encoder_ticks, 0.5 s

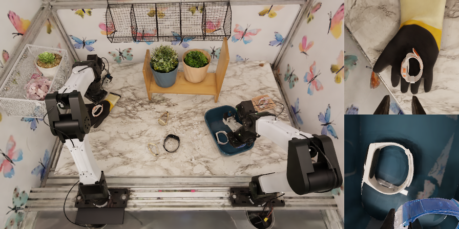R joints 10 78 39 -42 -6 -15, 223 -244 47, 14 14 -98, 42 -90 -7, 14. L joints 4 115 97 -63 -18 33, 410 387 122, 12 34 -93, -45 -82 -35, 25. Camera -178 9 883, 55 2 -83, 0 -100 -2
2164,2934,2492,1575,1979,1881,14,2096,3359,3156,1326,1839,2424,25

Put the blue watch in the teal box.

2162,2973,2465,1615,1965,1869,10,2096,3359,3156,1326,1839,2424,26
